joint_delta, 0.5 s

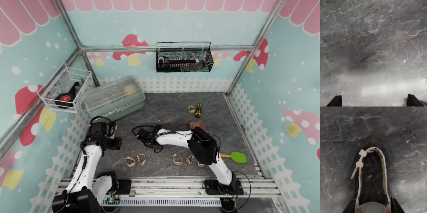R joints 63 128 95 -52 19 69, 245 63 22, 32 -8 -95, -13 -99 4, 34. L joints 10 55 36 -46 7 15, 221 325 100, 42 -4 -91, -9 -100 0, 71. Camera -122 47 861, 64 0 -77, 0 -100 0

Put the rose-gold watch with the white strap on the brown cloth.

R485442516449501483490 L500500500500500500501
